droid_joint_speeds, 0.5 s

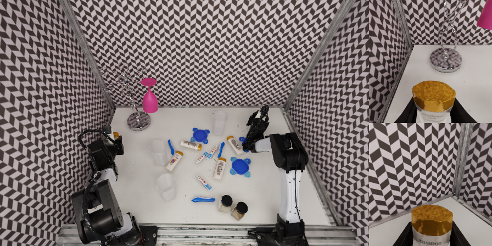R joints 6 134 72 62 35 0, 588 -344 112, 87 -49 -1, -49 -87 0, 41. L joints 26 80 32 28 20 8, 388 430 154, 94 9 -32, 8 -100 -2, 41. Camera -112 75 887, 63 2 -78, 1 -100 -2

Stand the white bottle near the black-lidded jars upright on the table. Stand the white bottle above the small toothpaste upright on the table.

[0.00, 0.00, 0.00, 0.00, 0.00, 0.00, 0.59, 0.04, 0.47, -0.13, 0.51, -0.03, -0.05, 0.59]
